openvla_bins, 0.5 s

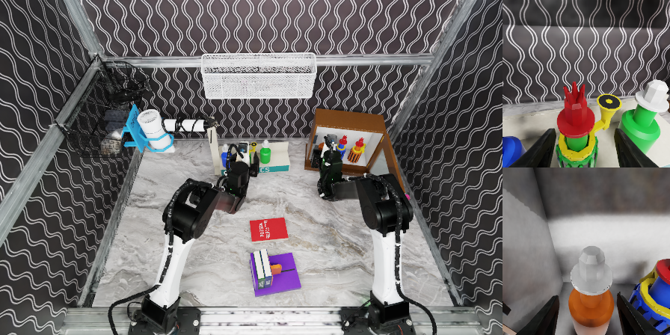R 292 -75 1060, 11 -64 76, 99 10 -7, 58. L -16 -52 1031, 15 -71 69, 99 9 -11, 62. Camera 888, -1 -62 -78

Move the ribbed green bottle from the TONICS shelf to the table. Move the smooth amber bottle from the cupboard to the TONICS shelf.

128 128 128 128 128 128 160 128 128 128 128 129 128 170
